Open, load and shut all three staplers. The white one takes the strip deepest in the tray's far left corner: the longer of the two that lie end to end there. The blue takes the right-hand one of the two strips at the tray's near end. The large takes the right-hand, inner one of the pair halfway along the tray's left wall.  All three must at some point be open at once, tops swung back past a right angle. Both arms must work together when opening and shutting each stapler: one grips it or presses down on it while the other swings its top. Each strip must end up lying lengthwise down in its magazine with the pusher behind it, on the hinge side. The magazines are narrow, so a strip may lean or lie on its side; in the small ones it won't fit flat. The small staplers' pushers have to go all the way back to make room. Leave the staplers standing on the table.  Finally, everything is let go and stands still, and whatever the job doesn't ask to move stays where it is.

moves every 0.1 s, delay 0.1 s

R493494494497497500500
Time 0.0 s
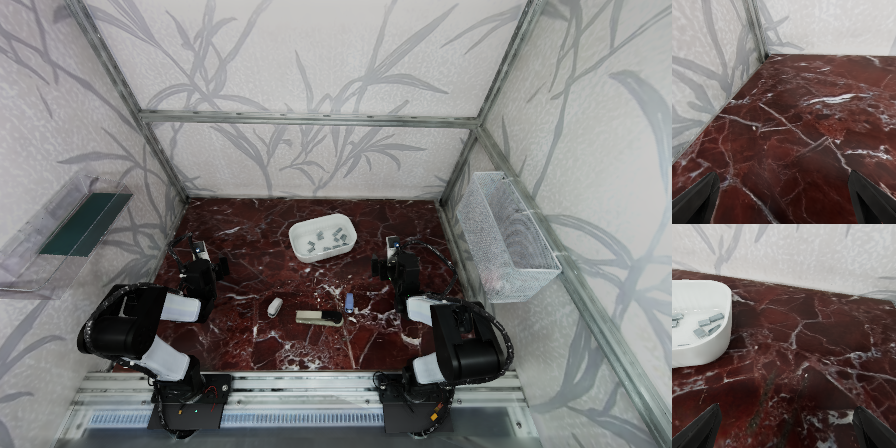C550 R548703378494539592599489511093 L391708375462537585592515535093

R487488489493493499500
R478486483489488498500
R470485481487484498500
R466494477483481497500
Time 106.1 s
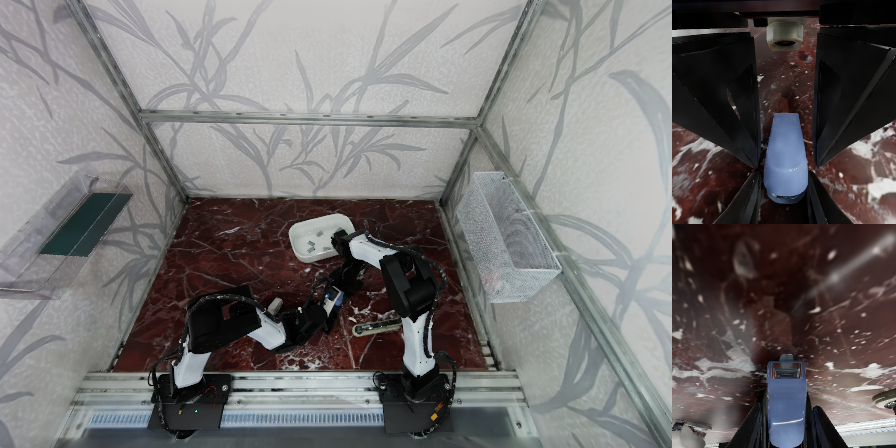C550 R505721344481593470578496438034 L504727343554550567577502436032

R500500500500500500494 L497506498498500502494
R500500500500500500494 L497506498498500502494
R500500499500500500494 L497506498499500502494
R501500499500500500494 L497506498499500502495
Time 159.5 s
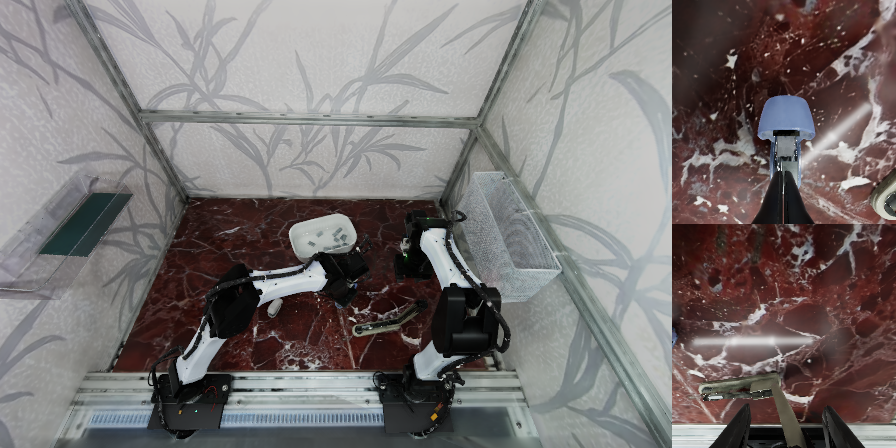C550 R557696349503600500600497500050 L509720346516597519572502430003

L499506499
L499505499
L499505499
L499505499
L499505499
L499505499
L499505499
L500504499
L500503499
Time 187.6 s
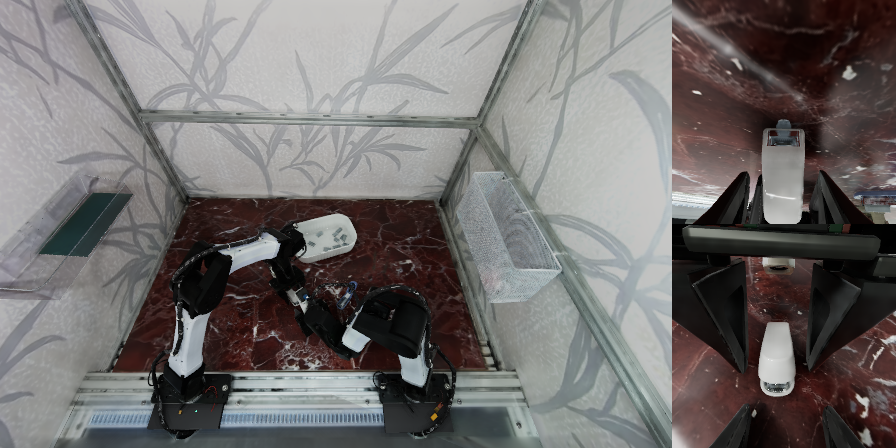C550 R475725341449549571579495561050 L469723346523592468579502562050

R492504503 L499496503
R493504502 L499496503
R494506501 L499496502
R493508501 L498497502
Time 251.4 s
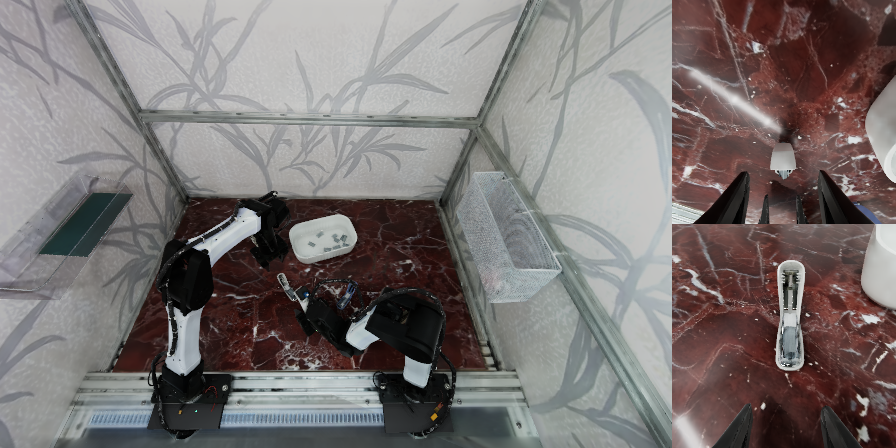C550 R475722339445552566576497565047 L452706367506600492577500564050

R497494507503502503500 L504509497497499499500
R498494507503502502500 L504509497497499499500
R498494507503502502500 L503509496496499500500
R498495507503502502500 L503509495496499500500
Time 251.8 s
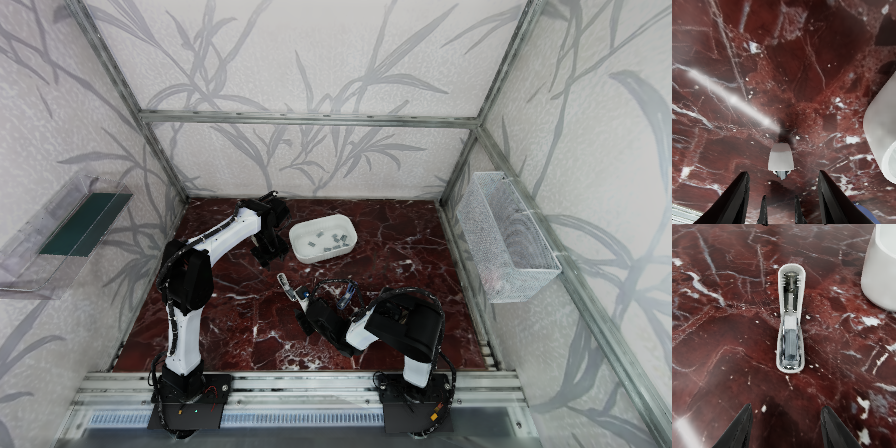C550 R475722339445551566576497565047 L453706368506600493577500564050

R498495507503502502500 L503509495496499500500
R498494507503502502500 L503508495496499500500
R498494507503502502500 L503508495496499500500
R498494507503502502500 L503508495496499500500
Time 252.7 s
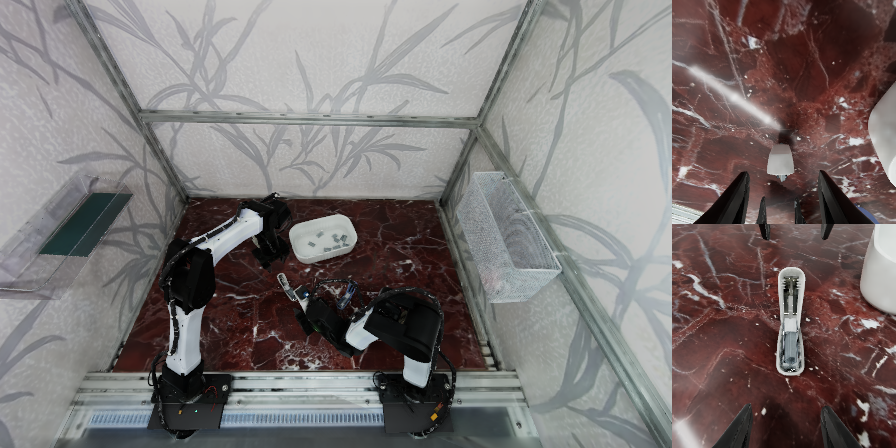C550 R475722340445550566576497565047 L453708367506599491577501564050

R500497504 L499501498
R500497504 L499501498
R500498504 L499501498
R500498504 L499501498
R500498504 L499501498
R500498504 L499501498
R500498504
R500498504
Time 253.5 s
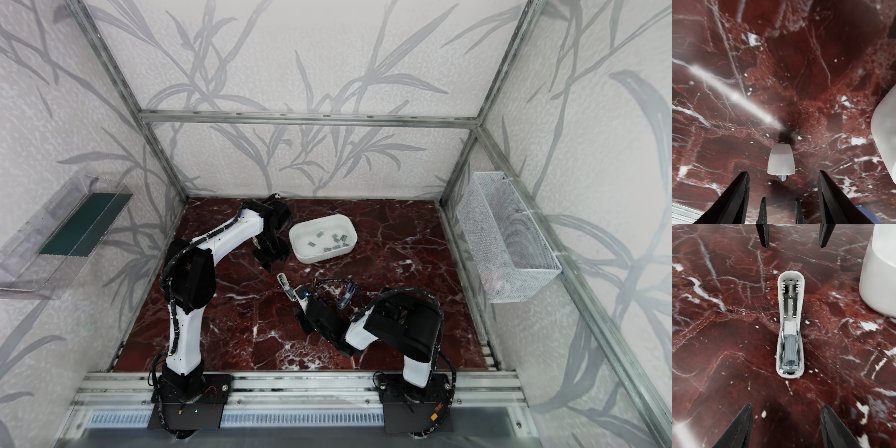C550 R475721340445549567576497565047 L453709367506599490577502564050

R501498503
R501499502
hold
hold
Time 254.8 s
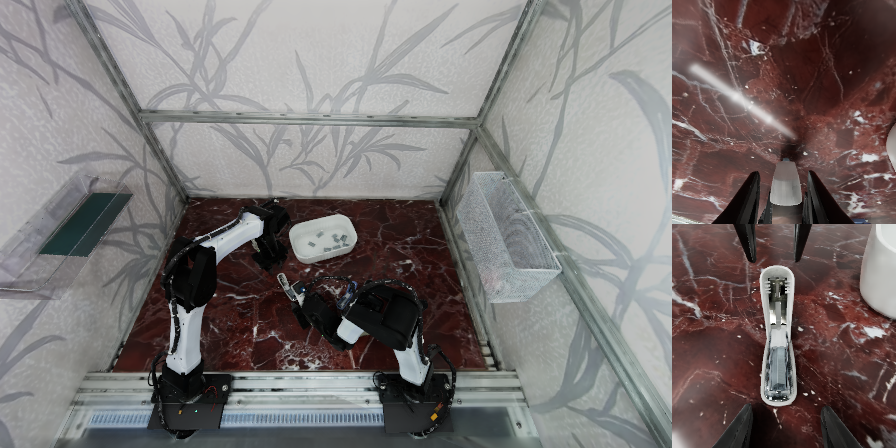C550 R472726346447549569578496562047 L452714367506599489576503565035

R494504501 L500511504501501499494
R494506501 L500512504501501500494
R494508501 L499513503500501500494
R495509500499497499500 L500513504500501500494
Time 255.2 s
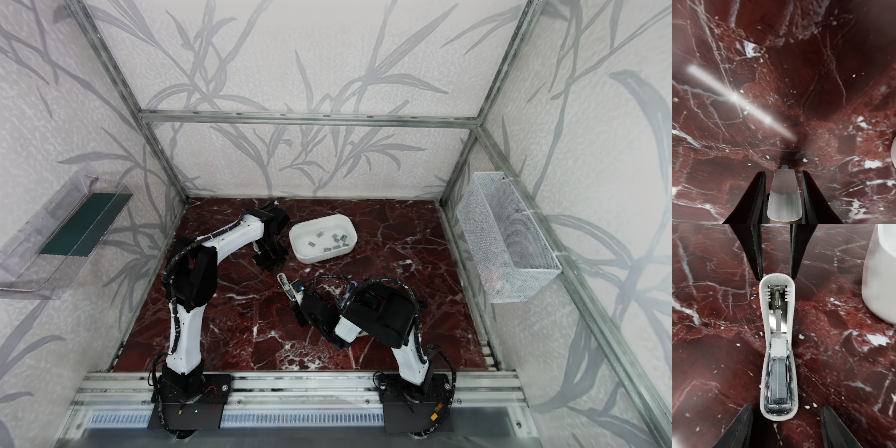C550 R470726348446547570578497562047 L452717367507599489576502565025

R497509499498497498500 L499511503500501500494
R499509496498497498500 L499508503500501500494
R501509495497497497500 L499506503500501500494
R501509495497497497500 L499505503500501500494
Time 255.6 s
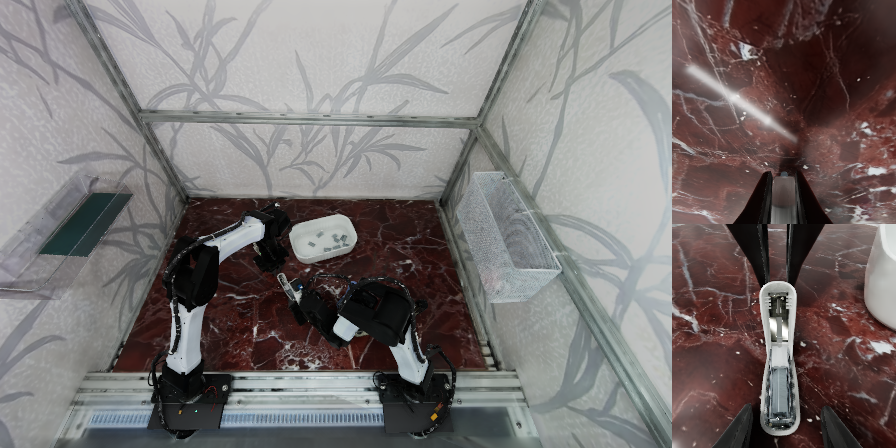C550 R469726350446546570578498562047 L452719367507599489576502565016

R501509495497497497500 L499504503500501500495
R501509494498498497500 L499504502
R501509494498498497500 L499504502
R501509494498498497500 L499505502
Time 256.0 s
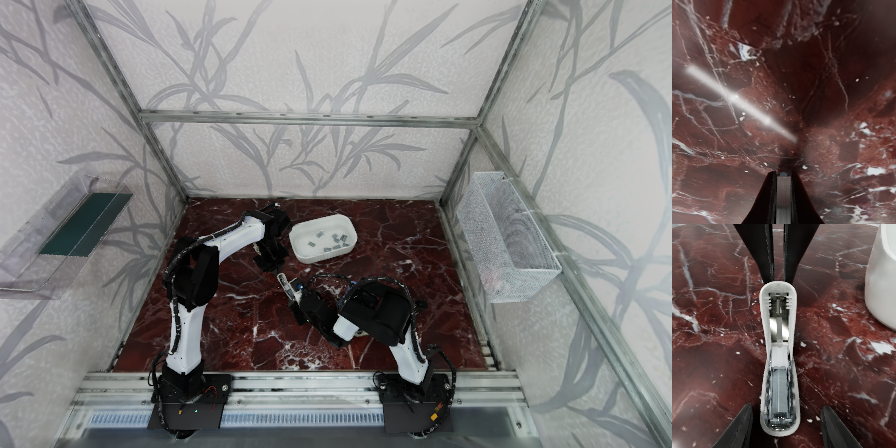C550 R469726350445546570578498562047 L452719367507599489576502565011

R502509495498498497500 L499505502
R502509495498498497500 L499504502
R501509494497498497500 L499504502
R502509494497498497500 L499504502
R502509494498498497500 L499504502
R501509494498498497500 L499504502
R502509494497498497500 L499504502
R502509494497498497500 L499504502
R502509494497498497500 L499502502
R501509494498498497500 L499500502
R501509494497498497500 L499499502
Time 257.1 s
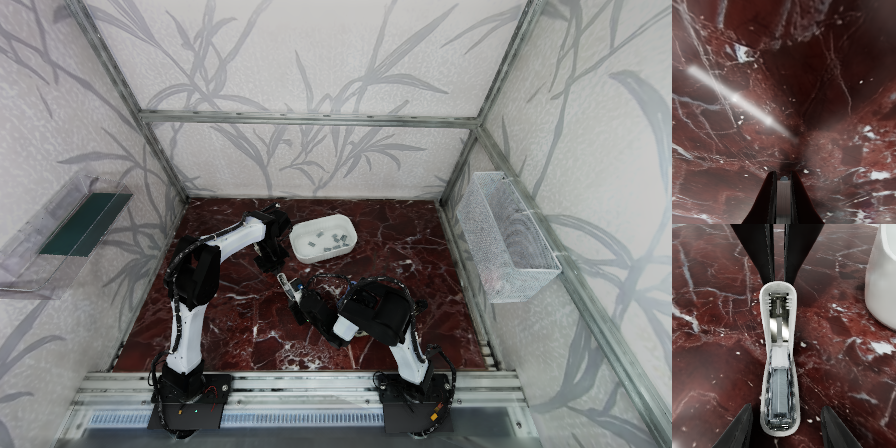C550 R469726350445546570578498562047 L452720367506599489577502564011

R501509495498498497500 L499499502
R502509495498498497500 L499499502
R501509494498498497500 L499499502
R501509494498498497500 L499499502
R502509495498498497500 L499499502
R502509495498498497500
R502509495498498497500
R501509494498498497500
R501509494498498497500
R502509495498498497495
R502509495499498496495
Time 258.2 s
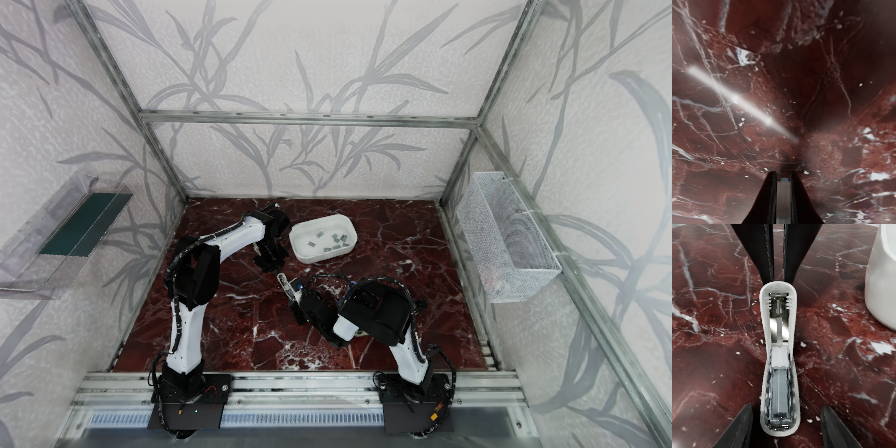C550 R469726350445546570578498562047 L452720368507599489577502564011

R502509495499498496490
R502509495498498496490
R502509495498498496490
R502509495498499496490
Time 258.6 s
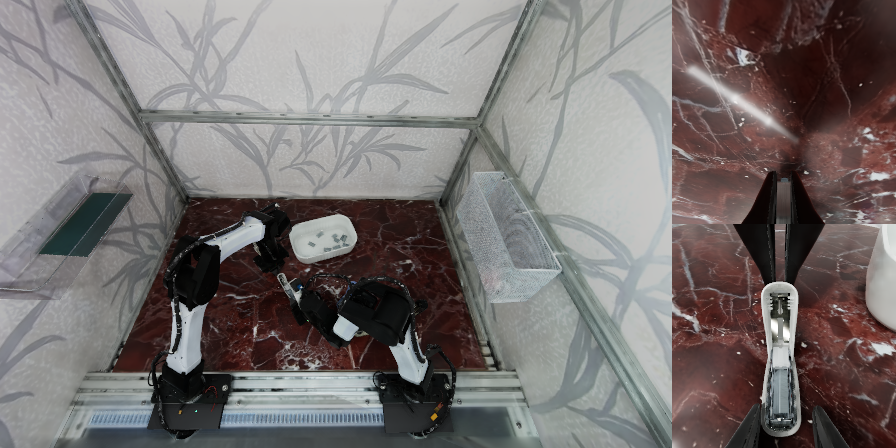C550 R469726350445546570578497563034 L452720368507599489577502564011

R502509495498498496490
R503509495498499496490
R503509496498499496495
R503509495498499496495
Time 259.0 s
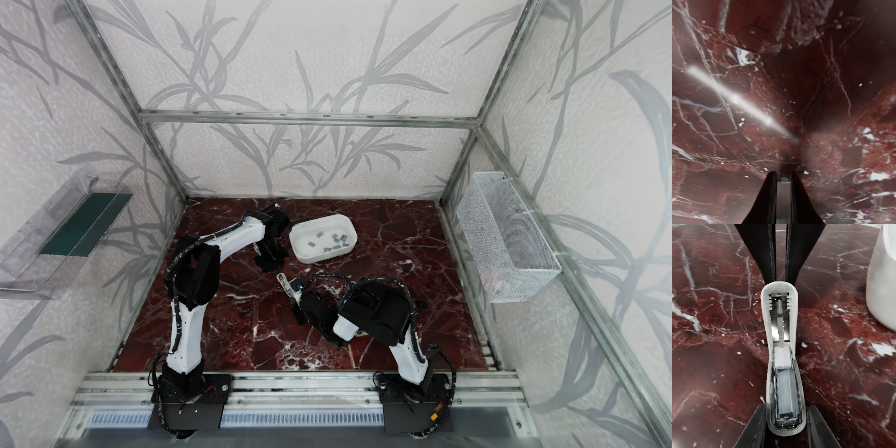C550 R469726350445546570578497563028 L452720368507599489577502564011

R503509496498499496495
R503509495498499496505
R503509496498499496500
R503509496498499496500
R503509496498499496500
R503509495498499496500
R503509495498499496500
R503509496498499497500
R503509496498499497500
R503509496498499496500
R503509496498499496500
R503509496498499497500
R503509496498499497500
R503509496498499497500
R503509496498499497500
R503509496498499497500
R503509496498499497500
R503509496498499497500 L503499495500496500500
R503508496498499497500 L507499489500493500500
R503508496498499497500 L510499485500493500500
R503508496498499497500 L512498481500495500500
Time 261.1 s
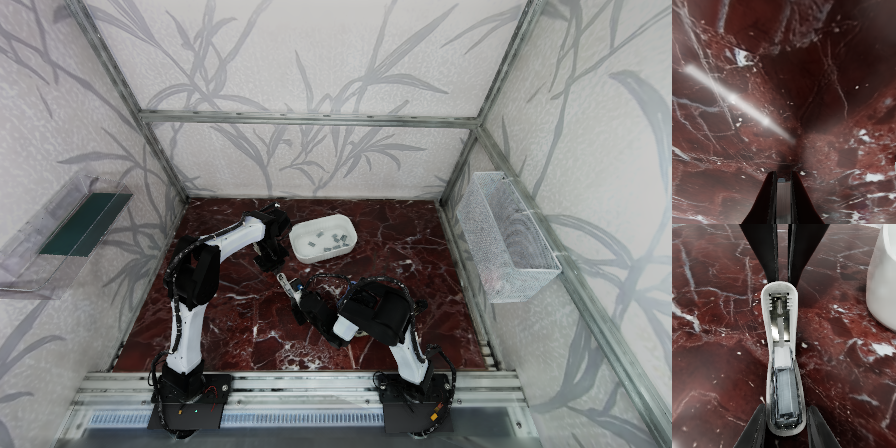C550 R469726350445546570578497563028 L452720368507599490575502566011

R503508497498499497500 L513492481498497498500
R503508496498499497500 L513487483496498495500
R503508496498499497500 L512486484494498493500
R503508496498499497500 L511484483493498492500
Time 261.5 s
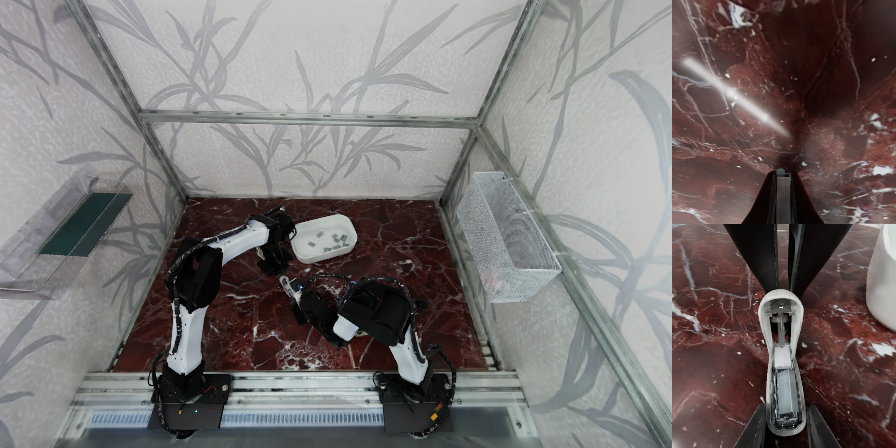C550 R469726350445546570578497563028 L456721364508599488574502567011

R503508497498499497500 L512482483493498492500
R503508497498499497500 L513481483493498491500
R503508496498499497500 L514481483492498491500
R503508496498499497500 L516482482492498491500
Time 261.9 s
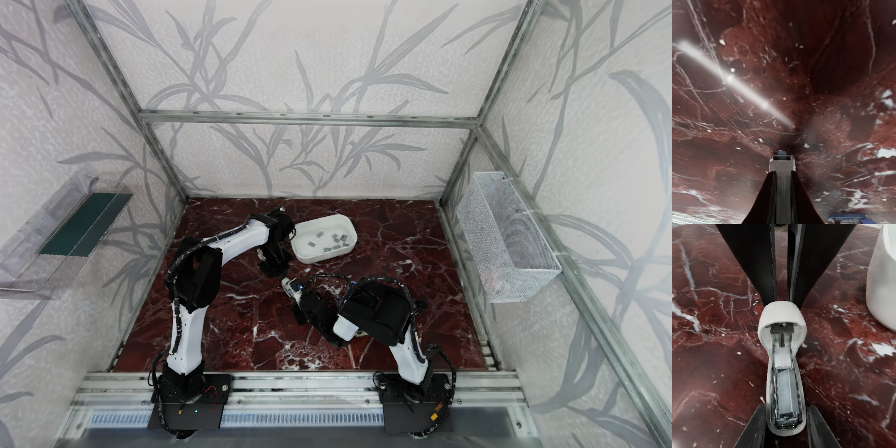C550 R469726350445546570578497563028 L458719361514597481573502568011

R503508496498499497500 L518483481492498492500
R503508497498499497500 L519485481493499492500
R503508497498499497500 L520488480493499493500
R503508496498499497500 L519491480493499493500
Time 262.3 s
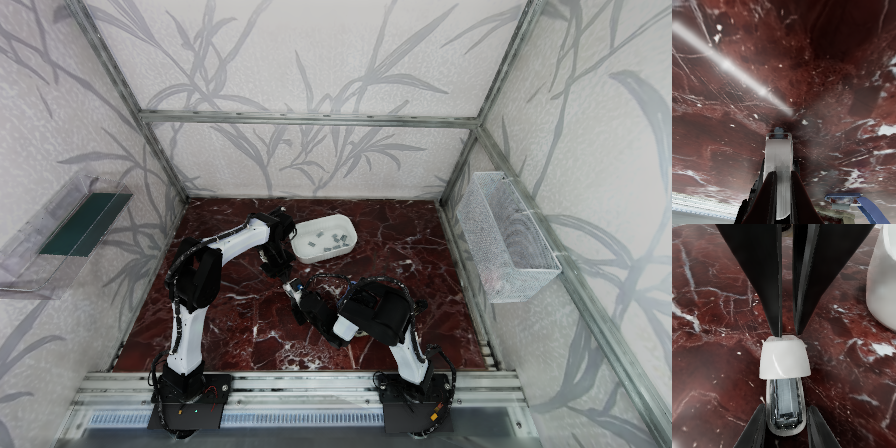C550 R469726350445546570578497563028 L462717358521595476573501568011

R503508496498499497500 L515496482494499495500
R503508496498499497500 L512500483495499496500
R503508496498499497500 L509505486496498498500
R503508497498499497500 L506509487497498499500
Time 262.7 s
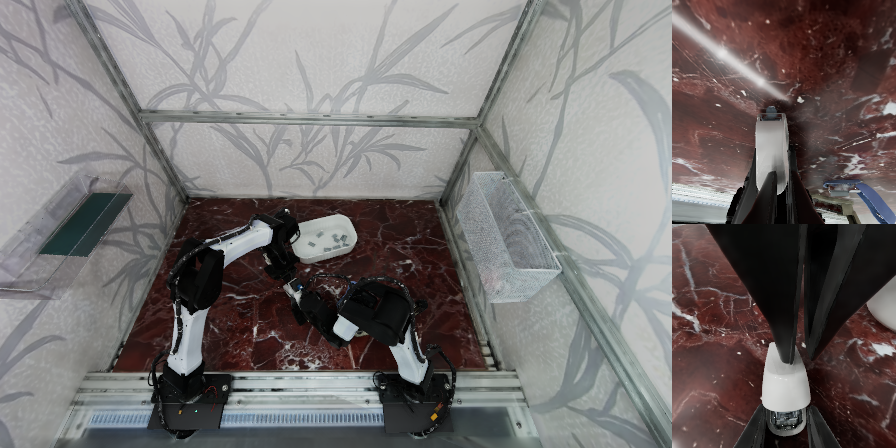C550 R469726350445546570578497563028 L466716356524593473573500568011

R503508497498499497500 L504510488497498499500
R503508497498499497500 L502511490497499499500
R503508496498499497500 L501511492497499499500
R503508496498499497500 L500511492
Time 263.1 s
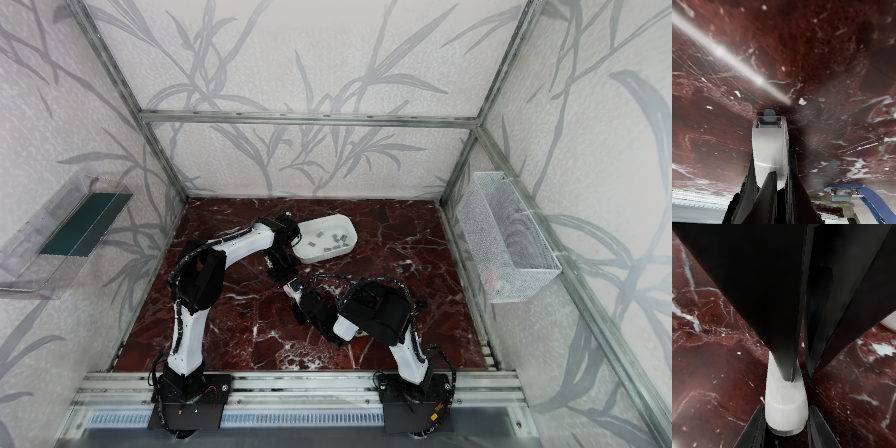C550 R469726350445546570578497563028 L467719355526593473573499568011

R503508497498499497500 L499513492497499500500
R504508497498500497500 L499513491496499501500
R503508497498500497500 L499512490496499501500
R503508497498499497500 L498512489496499501500
R503508497498499497500 L498512490496499501500
R503508497498499497500 L498512490496499501500
R503508496498499497500 L498512490496499501500
R503508497498500497500 L498512490496499501500
R504508497498500497500 L498512490496499501500
R504508497498500497500 L498512490496499501500
R503508497498499497500 L498504490496499501500
R503508497498499497500 L498496490496499501500
R503508497498499497500 L498488490496499501500
R503508497498499497500 L499480491497499501500
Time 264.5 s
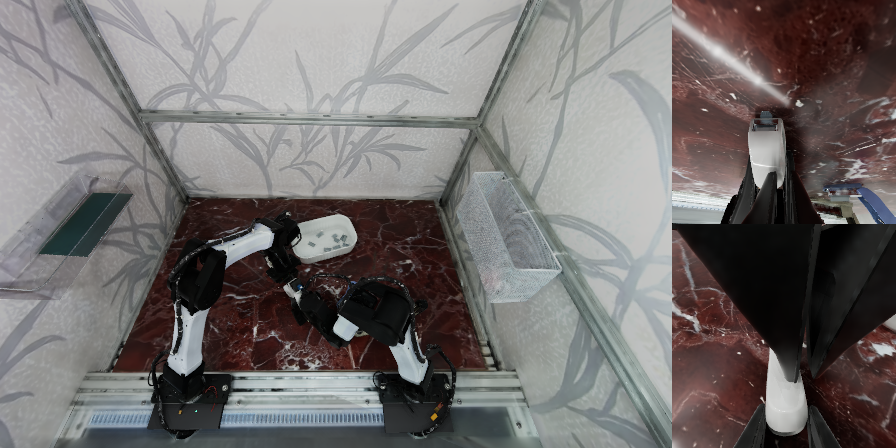C550 R469726350445546570578497563028 L468719355526593474573499568011

R503508497498500497500 L495481487497499501500
R503508497498500497500 L491484484
R503508497498500497500 L491494484
R503508497498499497500 L493503485
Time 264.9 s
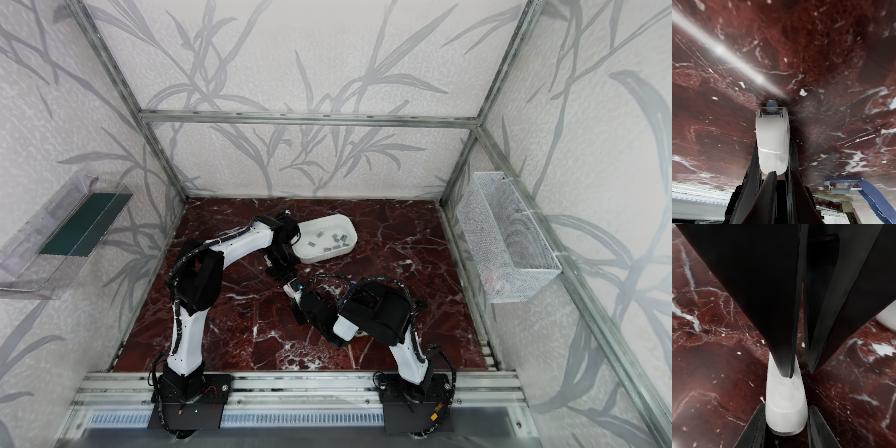C550 R469726350445546570578497563028 L467716354526593473573500568011

R503508497498499497500 L496509488
R503508497498499497500 L498507492
R503508496498499497500 L499507493
R503508497498500497500 L499507494
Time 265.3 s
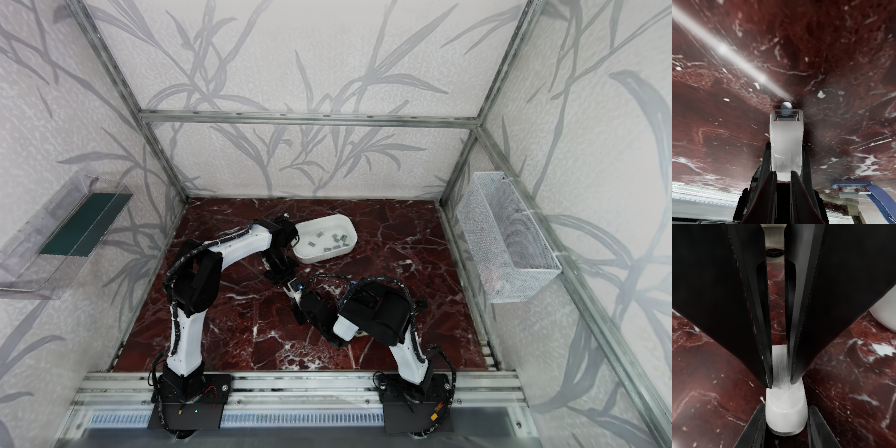C550 R469726350445546570578497563028 L466718352526593472573500568011

R503508497498500497500 L498510492
R504508497498500497500 L498511492
R503508497498499497500 L498512492
R503508496498499497500 L498513492
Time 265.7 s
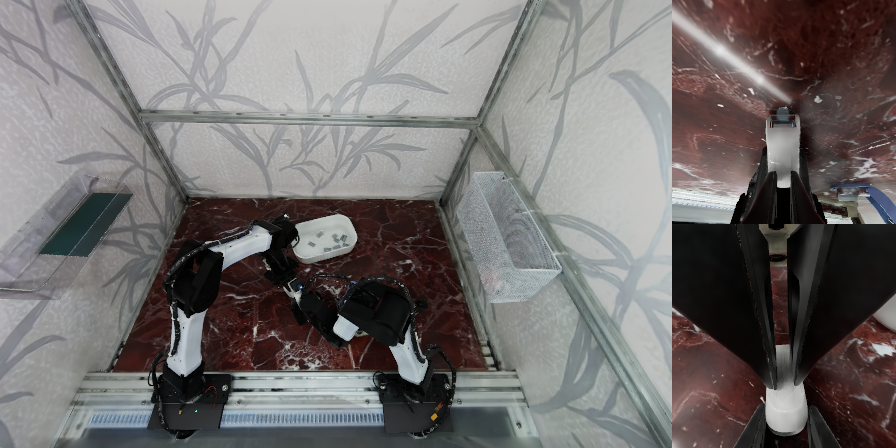C550 R469726350445546570578497563028 L466719352526593473573499568011

R503508497498499497500 L497512491
R503508497498499497500 L497512490497500501500
R504508497498500497500 L497512490497500501500
R503508497498500497500 L497512491497500501500
R503508497498500497500 L496512491497500501500
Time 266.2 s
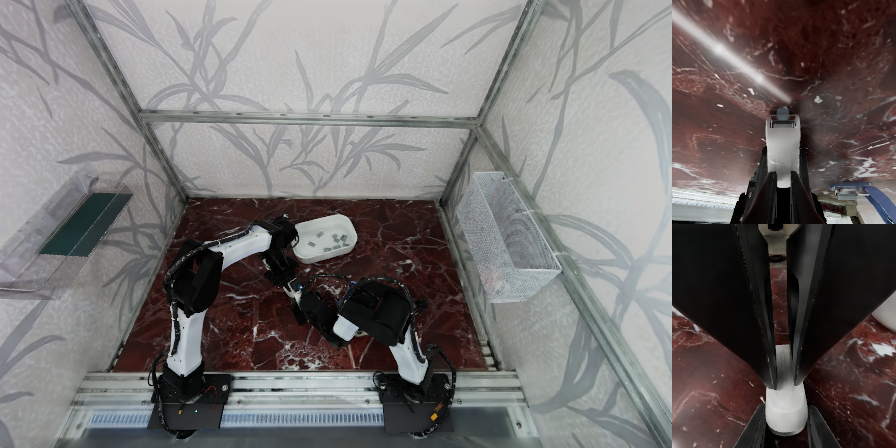C550 R469726350445546570578497563028 L466719352527592473573499569011

R503508497498499497500 L496512491497500502500
R503508497498499497500 L497512490497500502500
R503508497498499497500 L497512490497500502500
R503508496498499497521 L496512491497500502500
R503508496498499497521 L496512491497500502500
R503508496498499497513 L496512491497500502500
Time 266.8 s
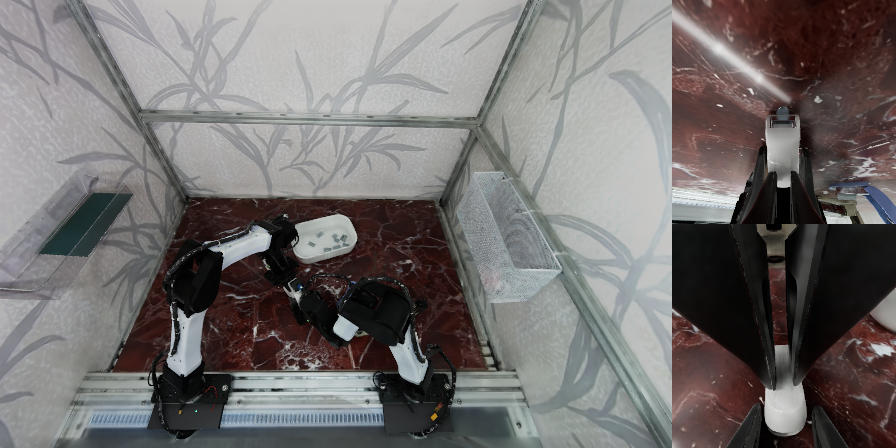C550 R469726350445545570578497563041 L466719352527592473573499569011

R503508496498499497500 L496512491497500502500
R503508496498499497500 L496512491497500502500
R503508496498499497500 L496512491497500502500
R505494494498499497500 L497512491497500502500
R507480492498499497500 L497512491497500502500
R510466491498500497500 L496512491497500502500
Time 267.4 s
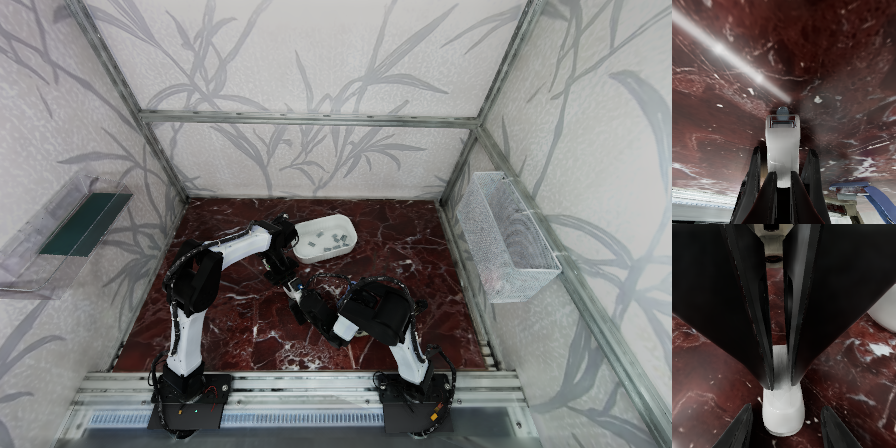C550 R469726350446547570578496563047 L466719352527592473573499569011

R510453492499501499500 L496512491497500502500
R505444495501502502500 L496512491497500502500
R505447498498508501500 L496512491497500502500
R507453501494514498500 L496512491497500502500
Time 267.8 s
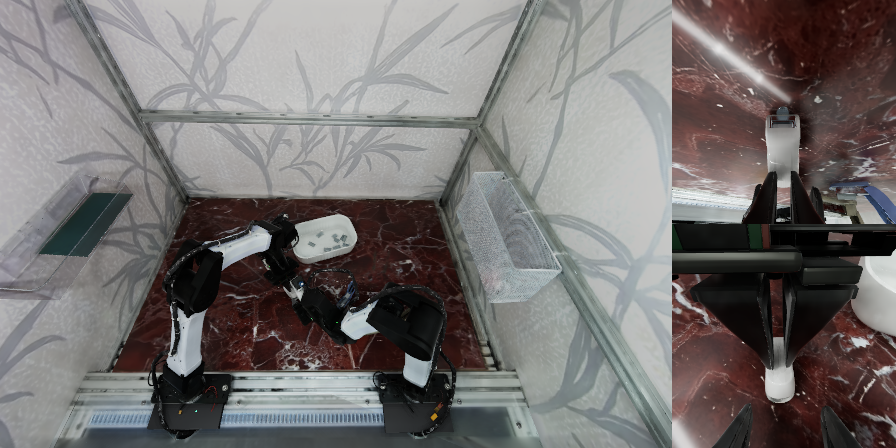C550 R474718346449554567577494564047 L466719352527592473573499569011

R511456505492520497500 L496512491497500502500
R517458507490523497500 L497512491497500502500
R524465508489525496500 L497512490497500502500
R528470508488526496500 L496512491497500502500
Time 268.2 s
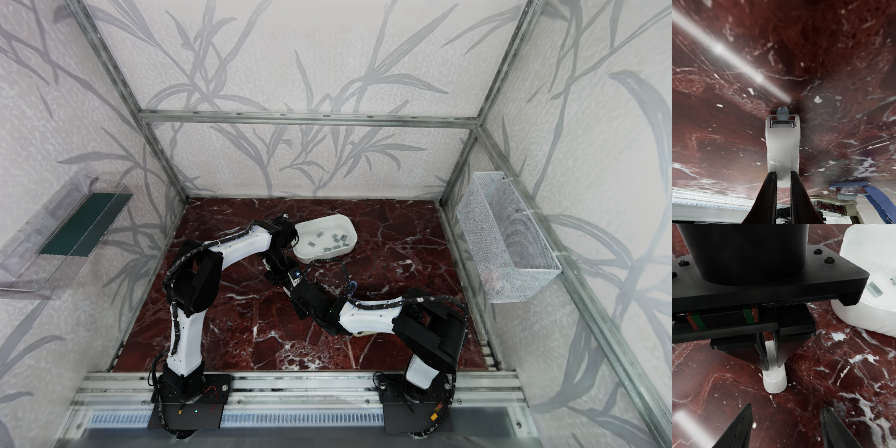C550 R475709346462565566584493554047 L466719352527592473573499569011

R529473508488526497500 L496512491497500502500
R530474509489526498500 L496512491497500502500
R531477511489527499500 L497512491497500502500
R530480512489527499500 L496512491497500502500
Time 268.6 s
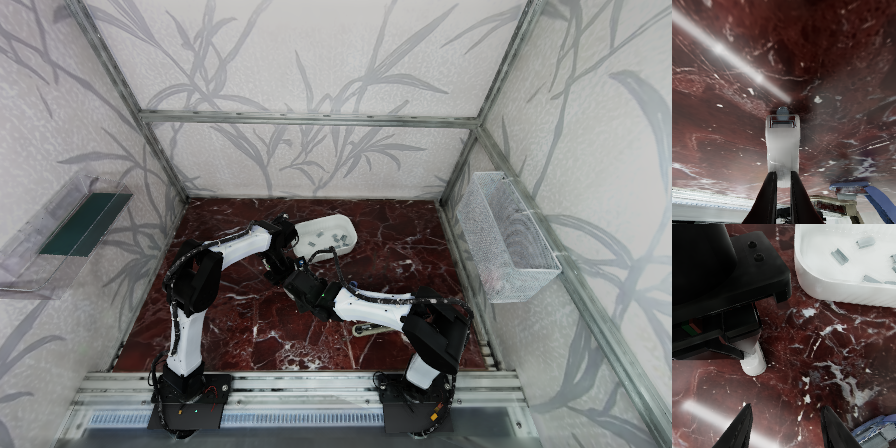C550 R482705346481578560592493538047 L466719352527592473573499569011

R529485512488527499500 L496512491497500502500
R528488511487526499500 L496512491497500502500
R527489509487525501500 L496512491497500502500
R525489507487524502500 L496512491497500502500
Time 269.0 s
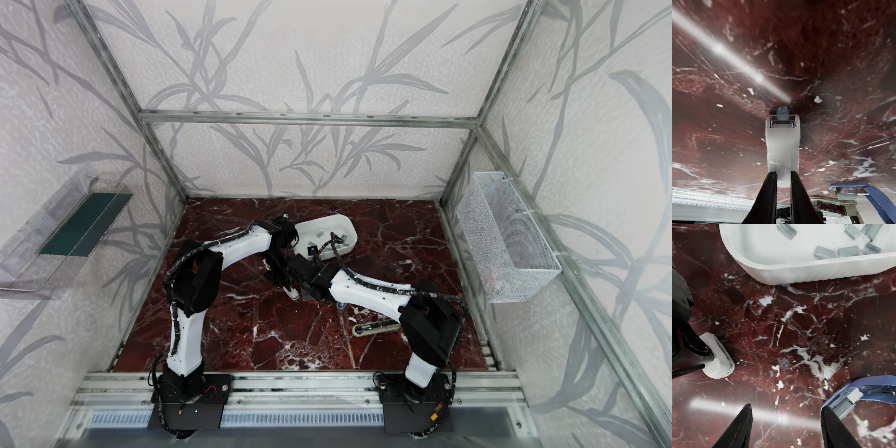C550 R490703349499586550598492516047 L466719352527592473573499569011

R523490506486524504500 L496512491497500502500
R521491507486523505500 L497512490497500502500
R521491507487523505500 L495501493498501502500
R519491506488521505500 L493492495498501502500
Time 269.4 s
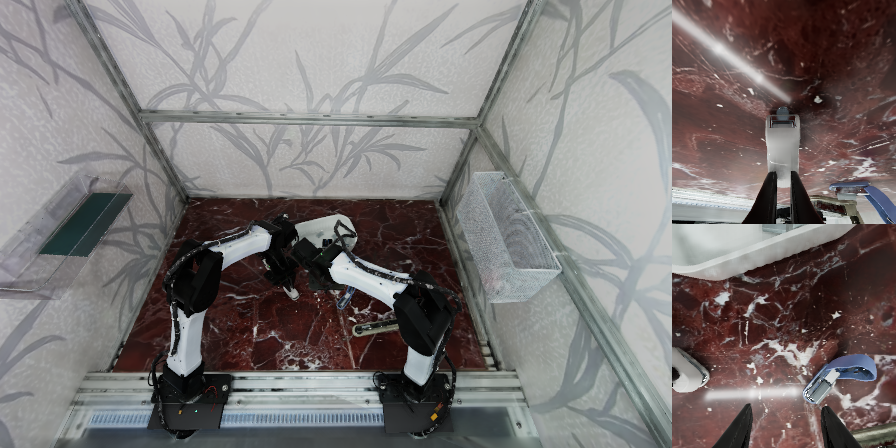C550 R498703351509594534600492495047 L466719352527592473573499569011

R513491504491517505500 L493489496498501502500
R512491504492516506500 L498486494502505505500
R512491505493516506500 L502486493505509508500
R512491507494516506500 L503488491507510509500
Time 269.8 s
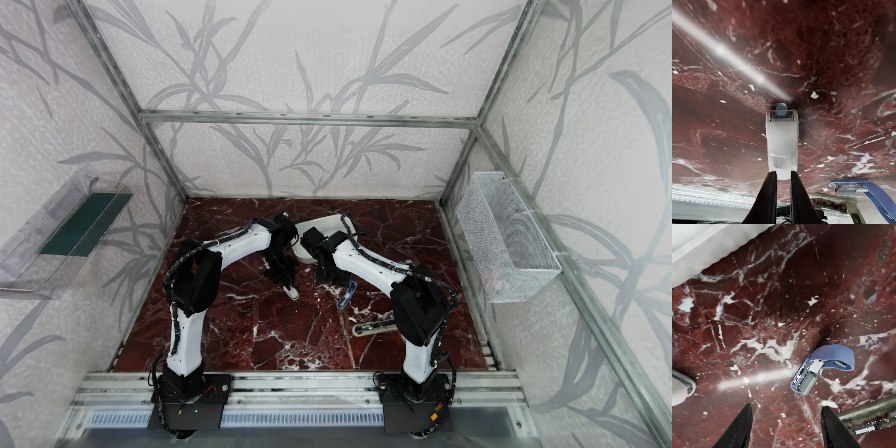C550 R503703352512597519598492480047 L466717353525593473574499567011

R510491507495514506500 L505489489507510508500
R507491506496512505500 L502491491506509507500
R506490506497510505500 L500490494506507506500
R505490507498510505500 L500489495507507505500
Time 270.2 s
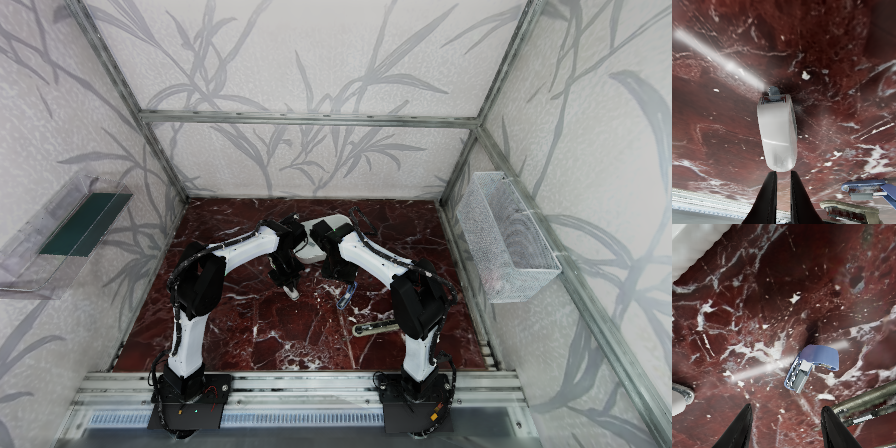C550 R507704353511599510595493469047 L468717350516596476580501560011

R506491507498510505500 L501489495507507505500
R505491507499509504500 L501488495506506504500
R502490506501507503500 L500488496505504503500
R500490506502505503500 L499488498504502502500
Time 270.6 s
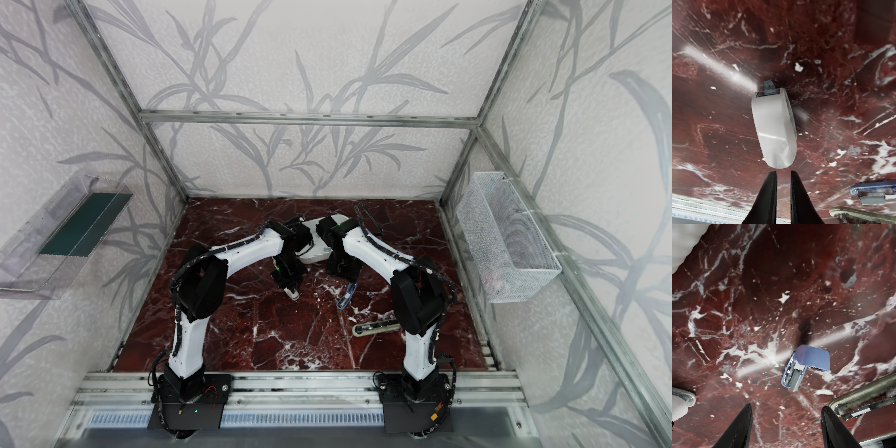C550 R509704354509600503593493463047 L470717349511597479584502555011

R499490506503504502500 L498488498503501501500
R499490507504503502500 L498488498
R499490507504503502500 L498488498
R499490507504503502500 L498488498
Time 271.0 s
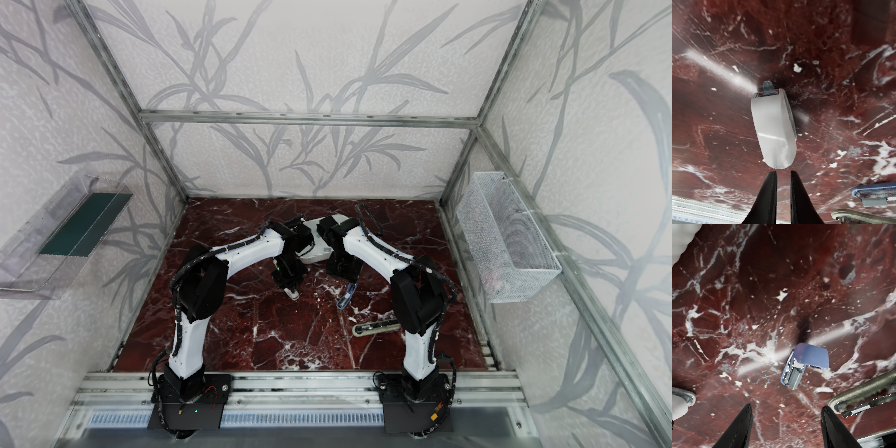C550 R509704353509600502592493462047 L469717350510598480584502554011

R499490507504503502500 L498488497
R499490507505503502500 L498488497
R499490507505503502500 L499488498
R499490507505503502500 L499489497
R499490508505503502500 L498489497
R499490508505503502500 L498489497
R499490507504503502500 L498489497
R499490507504503502500 L498489497
R499490507504503502500 L498489497
R500490507504502502500 L499491497
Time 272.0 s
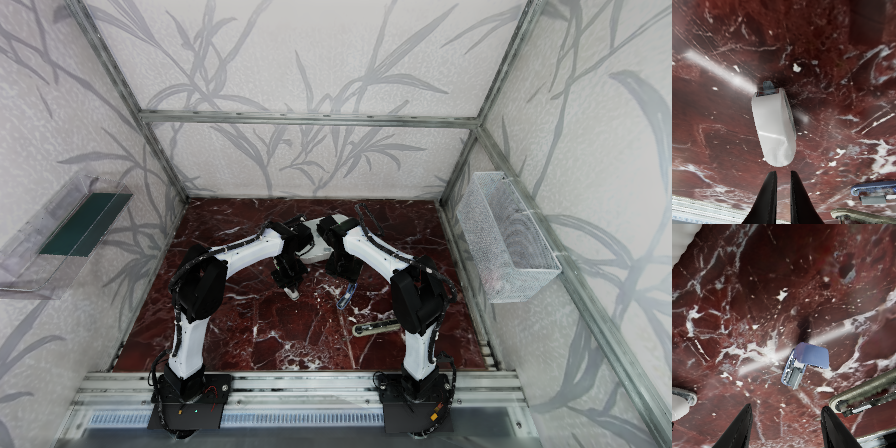C550 R509704353508600502592493461047 L469716350510598481584502554011

R500490507504502502500 L499495497
R500490507504502502500 L499500498
R499491507504502502500 L499502498
R499491506504502502500 L499502499
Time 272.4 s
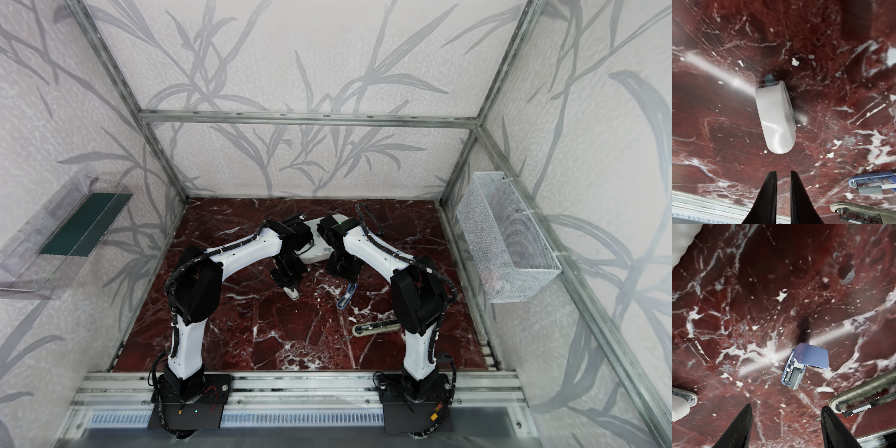C550 R509704353508600502592493461047 L469713349510598483584501554011

R499490506504502502500 L499502499
R499490506504502502500 L499502499
R499490506504502502500 L499502499
R499490506504502502500 L500502499
R499490506504502502500 L500502499
R499491506504502502500 L500502499
R508494507499507503500 L504501496504506503500
R516496508494513505500 L509501493509511506500
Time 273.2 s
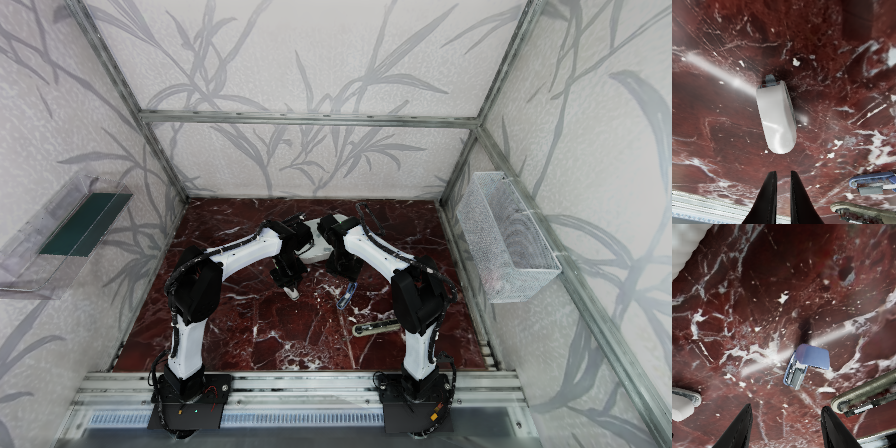C550 R509703354508600503591494460047 L469713349509598483585501553011

R524500509490517508500 L513500491513516508500
R526505506487518508500 L514500492516517508500
R520516501486514507500 L511501495518517507538
R512523498488510506500 L508503498518516507538
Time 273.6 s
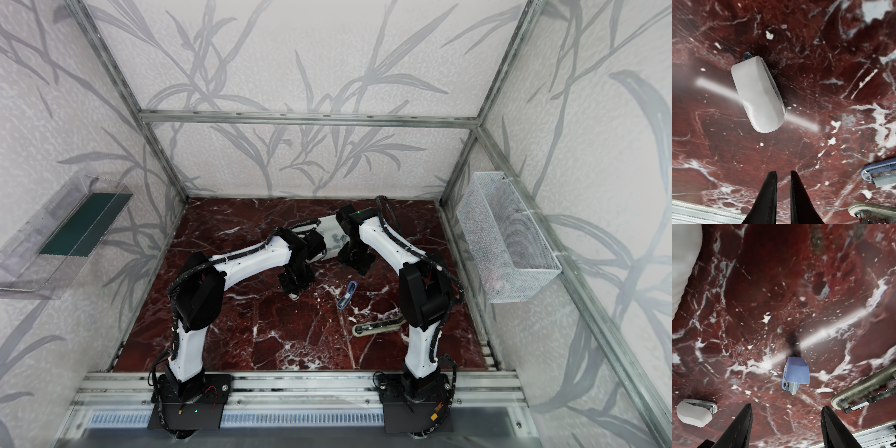C550 R518702359500600496583498444047 L475713344501600493592501539019

R504519495492505504500 L508504500519516506520
R499514494494502503500 L510503501520517506500
R497511493496500501500 L511503501521517504500
R498510494496499500500 L512502502521517503500
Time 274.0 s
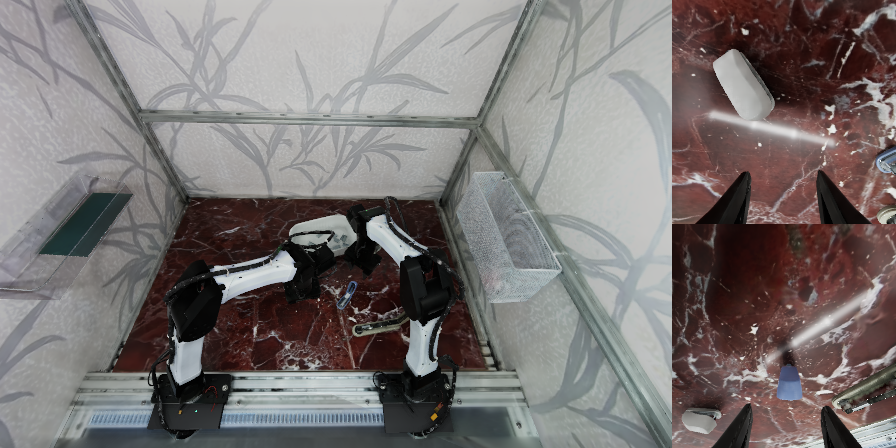C550 R521704360495599491578498438047 L477713341495599509598503521048

R499510494497499500500 L512502503521517502500
R500510494496500500500 L513501505522517501500
R499510494496499499500 L514501505523517500500
R499510494496499499500 L516500504523517498500
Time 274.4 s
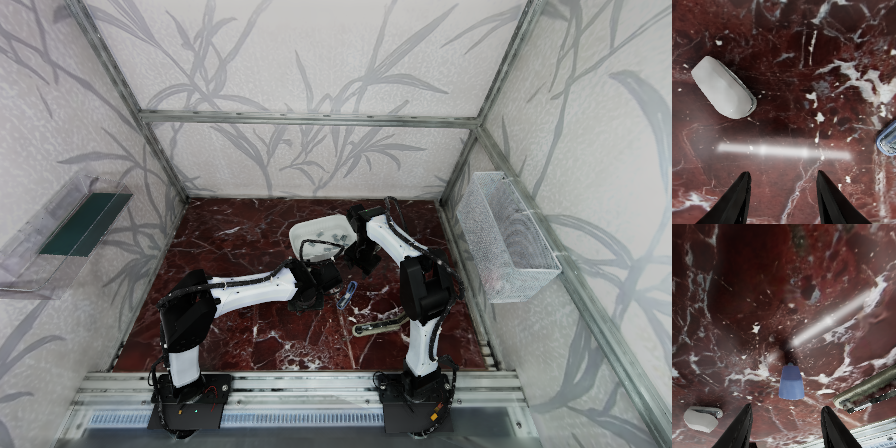C550 R520704360495599491578498438047 L480714338496596527600504502048

R499510494497499499500 L517499505523517497500
R500509494497499499500 L519498506523517495500
R500509494497499499500 L520497506523517494500
R500509494497499499500 L522497506524517493500
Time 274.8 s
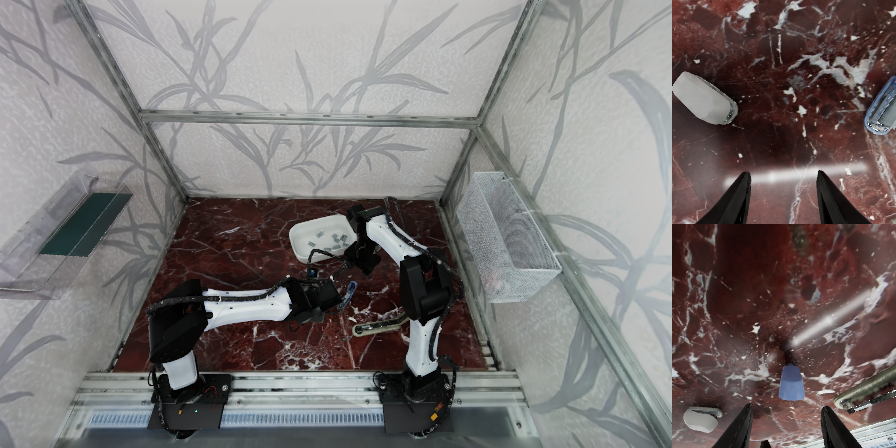C550 R520705360495599491578498438047 L483716335503590543599505484048

R500509494497499499500 L524495506524517492500
R500509494497499499500 L525494506524517490500
R500508494497500499500 L526493506523517489500
R499506496 L527491506523517487500
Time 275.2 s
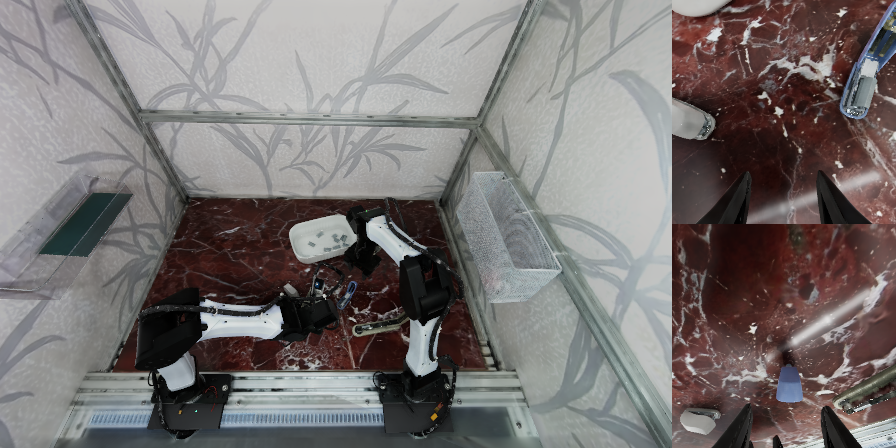C550 R520706359495599489578497438047 L486718333516581556594506466048

R499503498 L530490505523518485500
R499502498 L531488504522518484500
R499501499 L533487505522518482500
R499502499 L534485506520516482500
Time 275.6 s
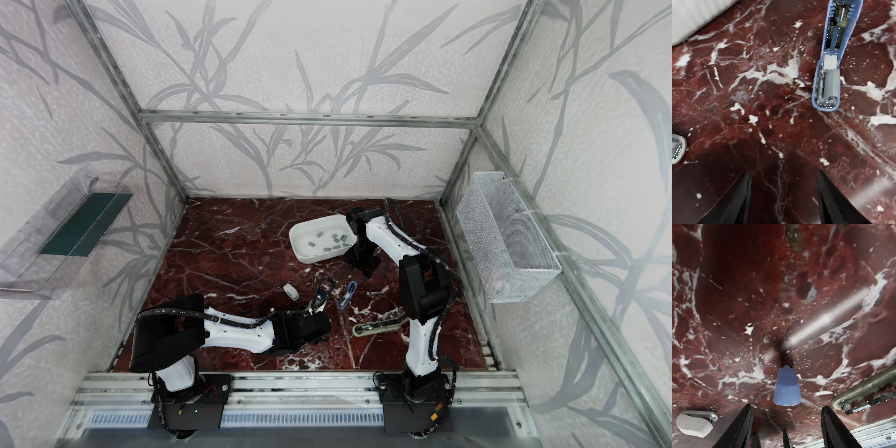C550 R521706359495599489578496438047 L490721331533570563586506449048

R499502498 L530487506517513484500
R499501498 L525492506512509487500
R499501498 L521495505508506489500
R499501498 L518497506505504491500
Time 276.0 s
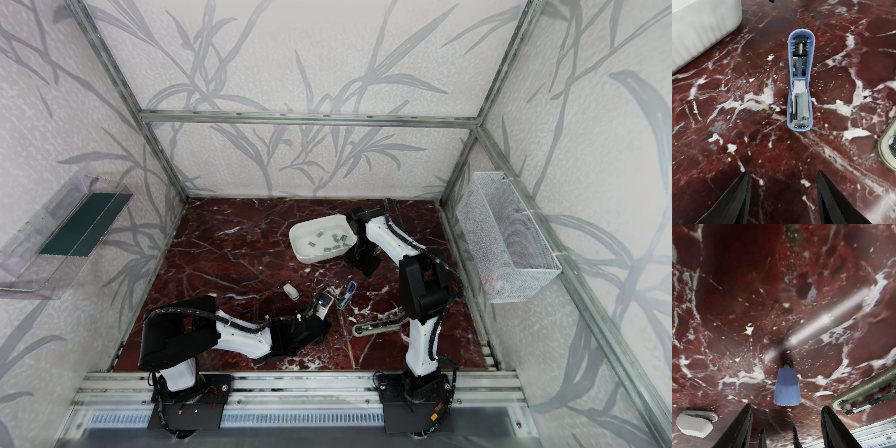C550 R521706359495599489578496438047 L496720333546558567580506440048

R499501498 L515500506504503493500
R499501498 L513502506503502494500
R499501498 L513501506503502493500
R499501499 L512498506503502493500
